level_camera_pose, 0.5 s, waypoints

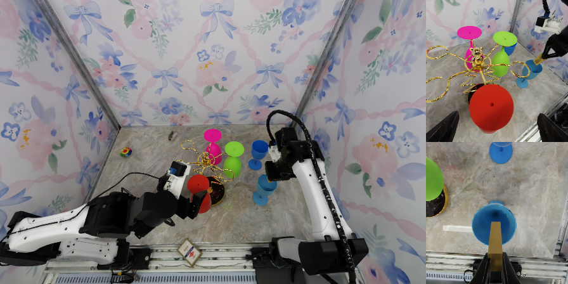R 228 634 349, -2 97 22, 100 1 8, 13. L -73 519 252, 53 47 71, 83 -10 -55, 91. Camera 879, -1 77 64, 100 1 0
R557659337498597522600501508013 L482630313553547571583490445091

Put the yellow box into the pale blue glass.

R556669338498599514600501509000 L485638319542554573587498452092
